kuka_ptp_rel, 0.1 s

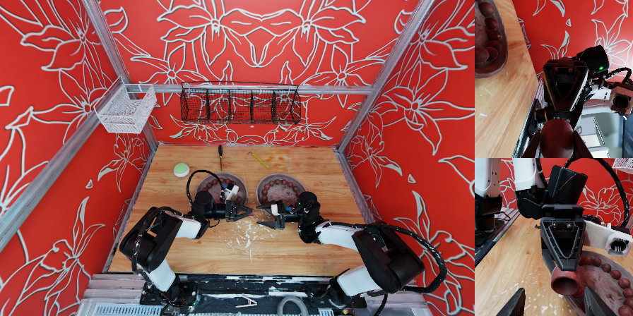R joints 25 89 28 51 -63 -23, 235 -26 163, 2 100 -9, 97 0 24, 51. L joints -25 98 30 64 63 -73, 248 15 160, 1 -100 -3, -22 -3 97, 29. Camera -92 60 861, 66 0 -75, 1 -100 1

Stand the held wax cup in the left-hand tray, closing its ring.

R: PTP_REL {A1 -0.54, A2 -2.20, A3 -1.67, A4 -0.83, A5 1.89, A6 0.92}
R: GRIP(51.8)
L: PTP_REL {A1 0.02, A2 -2.79, A3 1.44, A4 -8.43, A5 -0.76, A6 3.32}
L: GRIP(23.5)
